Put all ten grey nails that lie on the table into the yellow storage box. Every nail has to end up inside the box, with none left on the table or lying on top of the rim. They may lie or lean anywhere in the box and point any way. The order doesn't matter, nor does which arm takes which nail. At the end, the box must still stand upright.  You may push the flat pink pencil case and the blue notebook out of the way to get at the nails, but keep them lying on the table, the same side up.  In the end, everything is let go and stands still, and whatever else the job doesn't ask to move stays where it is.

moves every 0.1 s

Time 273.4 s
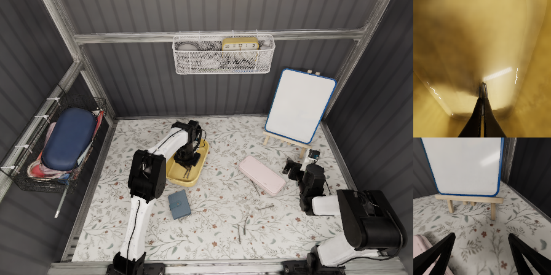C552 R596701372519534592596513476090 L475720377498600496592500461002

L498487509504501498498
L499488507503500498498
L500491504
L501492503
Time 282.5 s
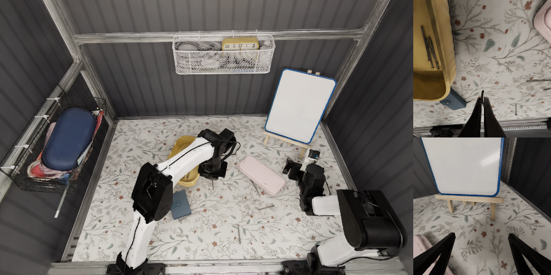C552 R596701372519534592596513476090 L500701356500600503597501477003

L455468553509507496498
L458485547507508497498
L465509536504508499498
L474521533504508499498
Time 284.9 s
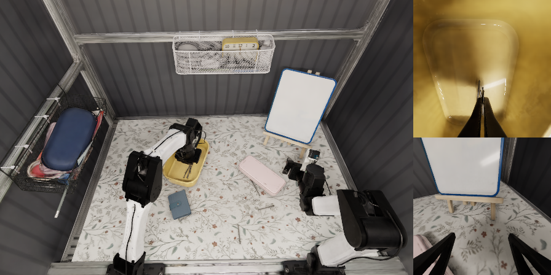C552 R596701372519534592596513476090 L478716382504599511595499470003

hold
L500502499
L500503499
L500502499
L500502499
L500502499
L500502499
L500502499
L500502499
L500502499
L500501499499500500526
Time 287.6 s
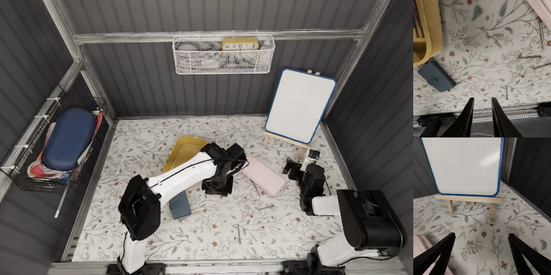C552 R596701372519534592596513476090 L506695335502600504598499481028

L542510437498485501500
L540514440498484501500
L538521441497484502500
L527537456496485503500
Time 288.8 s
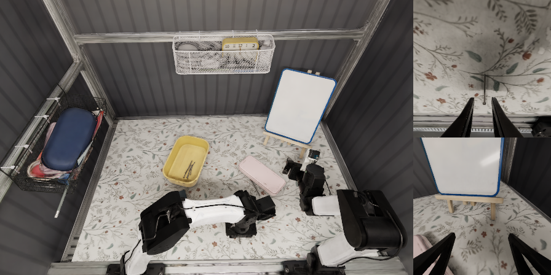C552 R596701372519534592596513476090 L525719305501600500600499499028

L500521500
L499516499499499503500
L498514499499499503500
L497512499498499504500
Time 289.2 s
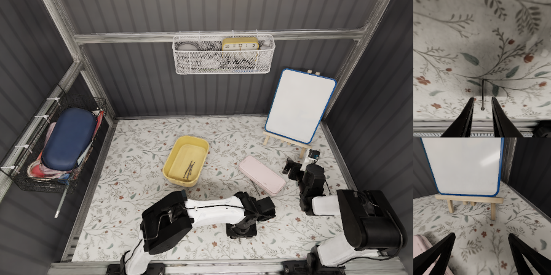C552 R596701372519534592596513476090 L526721305502600501600498500028

L496512499498499504500
L496511498498499504500
L497510498499499503500
L497508498499499503500
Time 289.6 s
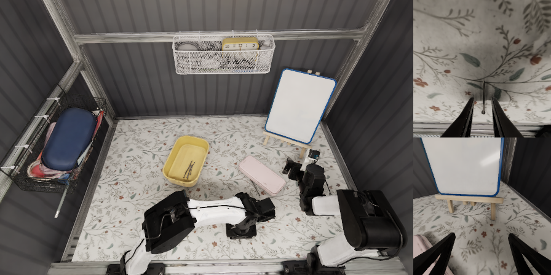C552 R596701372519534592596513476090 L525723305500600500600500500028

L498505499
L498502500
L499502500
L499502500
L499502499
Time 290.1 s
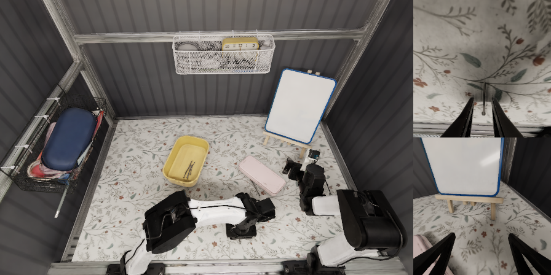C552 R596701372519534592596513476090 L525723305500600500600500501028

L499502500
L499502500
L498502500
L499502500
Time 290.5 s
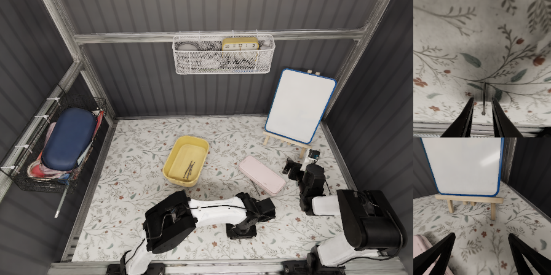C552 R596701372519534592596513476090 L525723305499600500600501501028

L499502500
L499502500
L499502500500500500471
L499502500500500500471
L497502499500500501489
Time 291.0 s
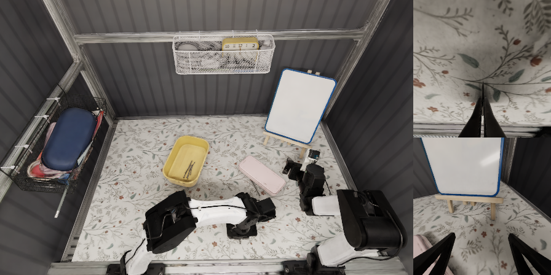C552 R596701372519534592596513476090 L526723305500600500600500501002

L497502499
L496502499
L496502499
L496495499500501501498
L497489499
L494470502500504501498
L491451506500506501499
L484437520501509499498
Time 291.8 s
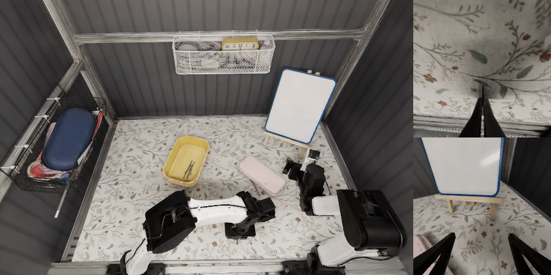C552 R596701372519534592596513476090 L523721304495600498600505499002

L479426535502511496498
L465431551503514494498
L456439560504517494498
L451450563505519494498
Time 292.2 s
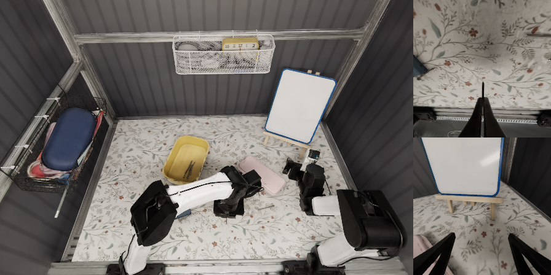C552 R596701372519534592596513476090 L514708318496600497600504492002

L451457564505521495498
L452459564506523494498
L454458565507524493498
L454458566508524493498
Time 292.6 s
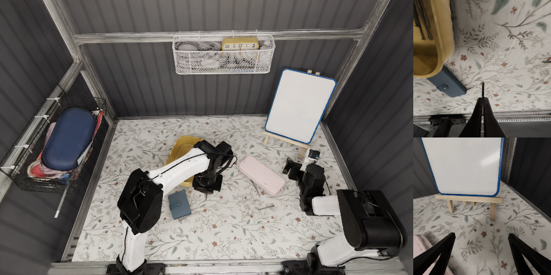C552 R596701372519534592596513476090 L496703339496600496598503479002

L455459566508524494498
L457473562507523496498
L459490557505522498498
L465509546503520499498
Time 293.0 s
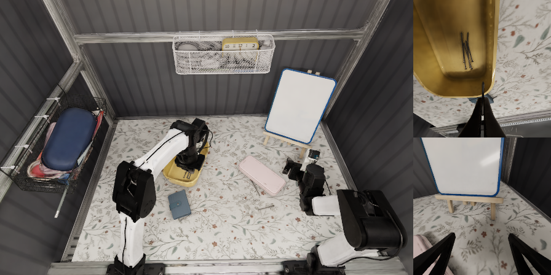C552 R596701372519534592596513476090 L479699361500600499593500463002

L472518541502518499498
L481521536504515498498
L487522537506512497498
L492520535507509496498
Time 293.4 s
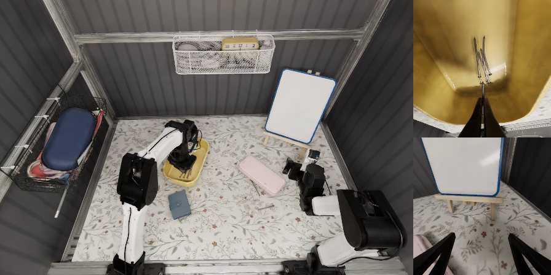C552 R596701372519534592596513476090 L470711368497600493588499452002

L493518533507507496498
L496511528507506496498
L499502525508505496498
L502492521509504496498
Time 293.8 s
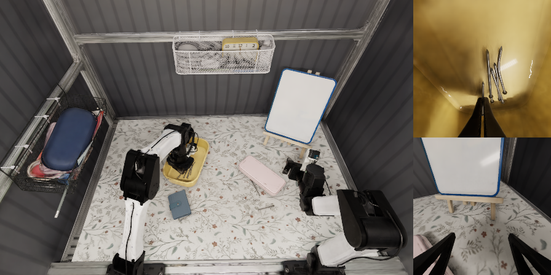C552 R596701372519534592596513476090 L468720372497600492586498449002

L504487519509503497498
L504486516508502497498
L503486515507501497498
L503486514507501497498
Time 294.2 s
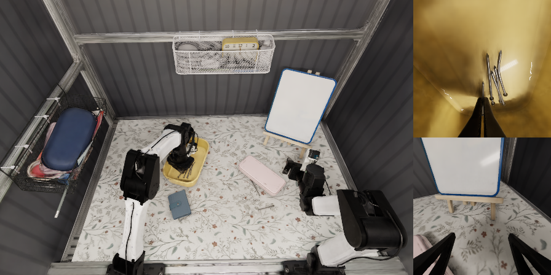C552 R596701372519534592596513476090 L468720373498600493585498448002

L503486514507501497498
L503486514507501497498
L503486512506500498498
L502488508505500498498
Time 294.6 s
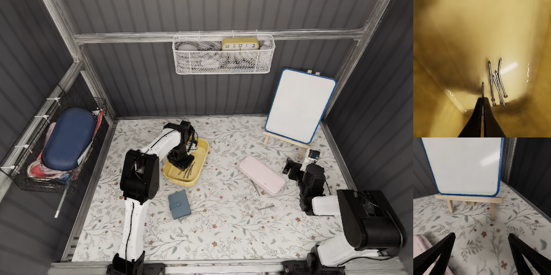C552 R596701372519534592596513476090 L468719376499600497585499447002

L501491504503500499498
L500493501
L500493500
L500493500
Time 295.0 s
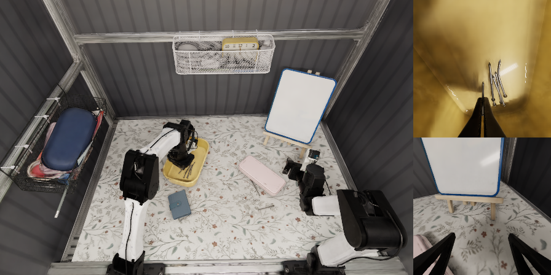C552 R596701372519534592596513476090 L468718377500600498585500447002

L500495500
L499498499
hold
L499501498
L500501498
L500501498
L500501498
L500501498
L500501498
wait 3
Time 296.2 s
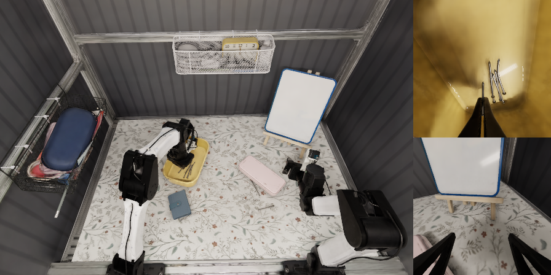C552 R596701372519534592596513476090 L468716377500600499585500447002

L500500499500500500522
L500500500500500500522
L501494496500500500516
L501489492
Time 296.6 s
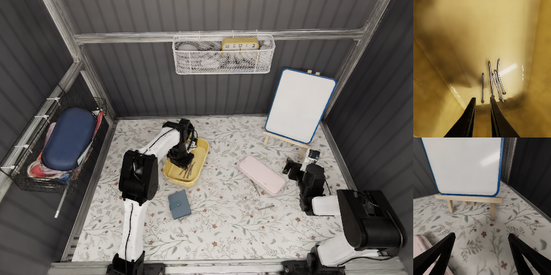C552 R596701372519534592596513476090 L468716377500600499585500447022

L503472482500502500500
L505457473500503500500
L507449461499505500500
L511448451499508500500
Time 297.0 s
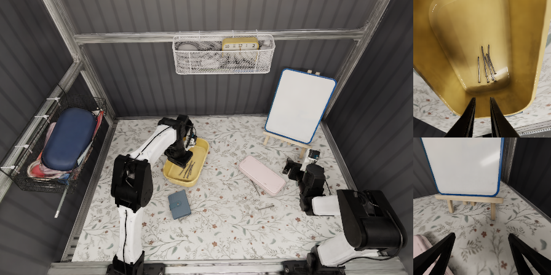C552 R596701372519534592596513476090 L469702370501600502583500445022

L513461435497512501500
L513473426496516502500
L514490418496520502500
L515501418497523502500
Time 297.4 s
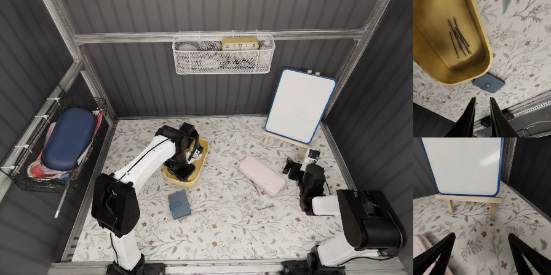C552 R596701372519534592596513476090 L472692349501600500575500434022

L516510420498525501500
L518513426500525500500
L517525441501522499500
L515536454502519499500
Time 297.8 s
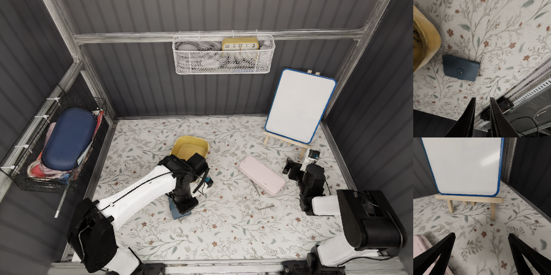C552 R596701372519534592596513476090 L476696319499600497552498415022

L511547478502512498500
L510552495502508498500
L511547507503504497500
L512543510504503497500
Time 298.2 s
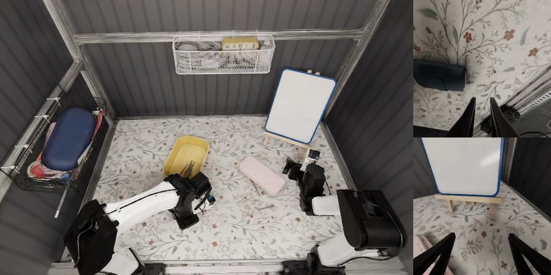C552 R596701372519534592596513476090 L476709313498600497545498411022

L510537509503502497500
L508532507502502498500
L506526509
L503524511
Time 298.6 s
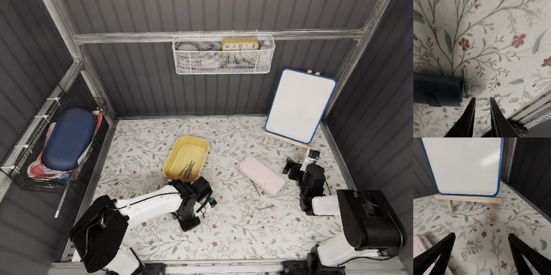C552 R596701372519534592596513476090 L477716314500600499544499410022

L498518515
L494514517
L493510518
L493509518
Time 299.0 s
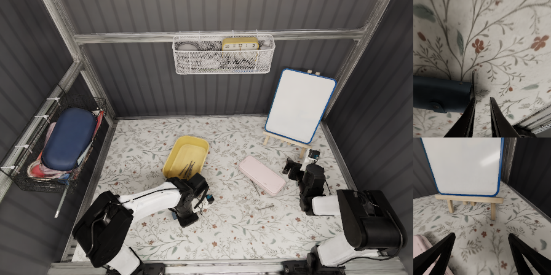C552 R596701372519534592596513476090 L475719319500600499545499411022

L496507517
L498506517
L502505511
L504505504
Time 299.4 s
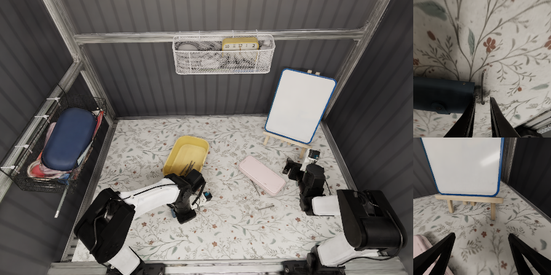C552 R596701372519534592596513476090 L474720322500600498544498410022

L506505500
L506505499
L505505500
L505505500
L504505501
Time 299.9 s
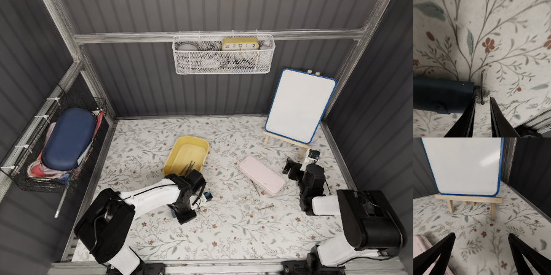C552 R596701372519534592596513476090 L474720322500600499544499410022

L504505501
L504505501
L504505501
L503505501
L502505501
L501504501
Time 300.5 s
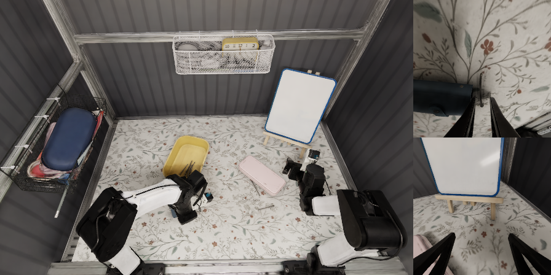C552 R596701372519534592596513476090 L474721322499600498544499410022

hold
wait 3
L500503502
L501507503
L501510503
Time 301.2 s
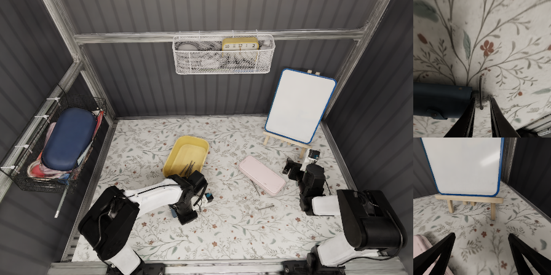C552 R596701372519534592596513476090 L475722322499600498544498410022

L500511503
L500509503
L500507502
L500507502
L500507502
R494499496497499497500 L500507502
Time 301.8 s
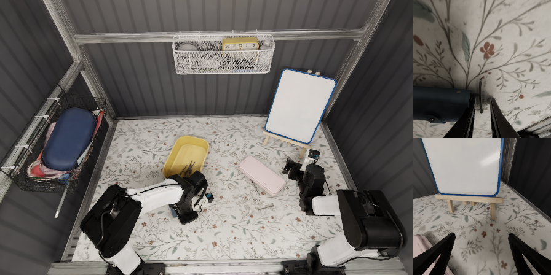C552 R596701372519534592596513476090 L475723322499600497544498410022

R488498493494498494500 L500507502
R476496483486494486493 L500507502501500499477
R464494476478490479493 L500507502501500499477
R460497471471486473490 L500506499500500499492
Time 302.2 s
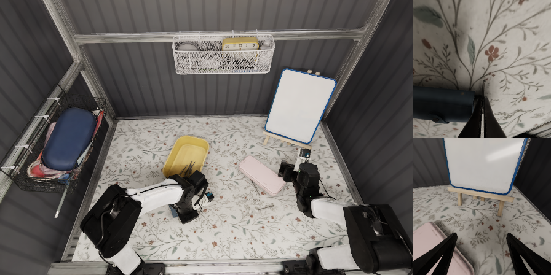C552 R588699370515539591598504482083 L475723323499600500544500410002

R463504467466484470493 L499504496
R470517462461482467490 L498504496
R473523458459480466494 L498504497
R475522457460477467491 L498497497
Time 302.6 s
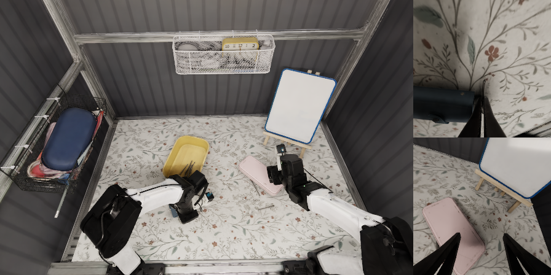C552 R571695363508562578596475510070 L475723323499600500544500410002

R476518458461474469494 L499490496
R477519459462471471490 L499473496499499499498
R477518458462469473493 L499455497
R474516457463466477491 L499436500500497499498
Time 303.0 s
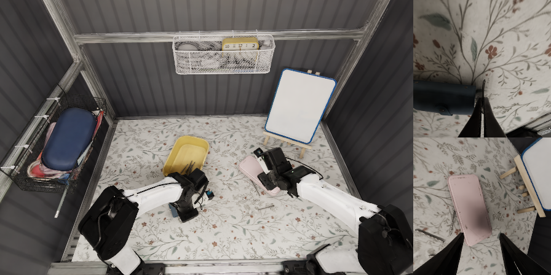C552 R560696356507582556580462546058 L476717324500600501544501410002

R472513457463463480494 L498428501500496499498
R472513457464461484491 L491431509497494501498
R472513457464460486493 L484438517495491502498
R474518457465459490490 L478456537494488503498
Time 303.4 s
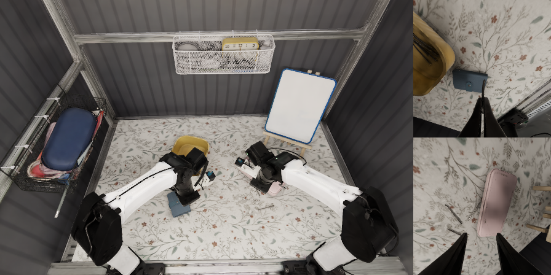C552 R549698350503595532552472581047 L478696333504600506550503414002

R474521458465457493494 L474476551493486503498
R484533464470464496494 L475496558492486504498
R492541471475470497500 L477504560493487502498
R498541477482480498500 L482513555495489501498
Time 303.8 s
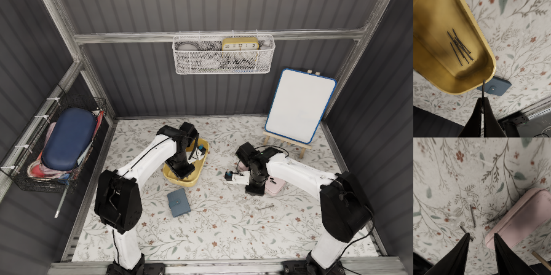C552 R542708345500600508522492597040 L471695356500600503565502424002

R501539482487487499500 L485520549496490500498
R502532486492492500500 L488530536496493500498
R502527490494495500500 L492537529497494499498
R501523491495497500500 L495536520499496499498
